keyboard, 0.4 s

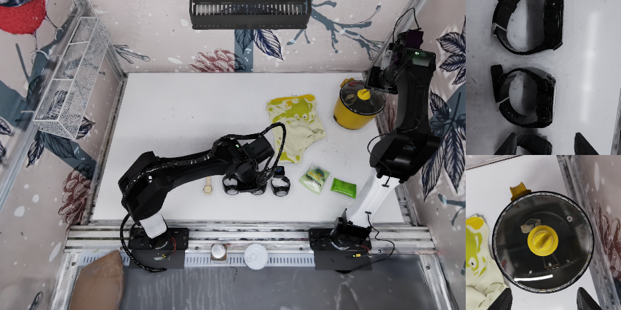R 482 696 620, 13 88 46, 96 0 -27, 55. L 61 846 323, 26 96 1, 2 0 -100, 47. Camera 931, -1 89 46, 100 1 0

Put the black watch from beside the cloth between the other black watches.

L> a71 r50 w21 q6 l4
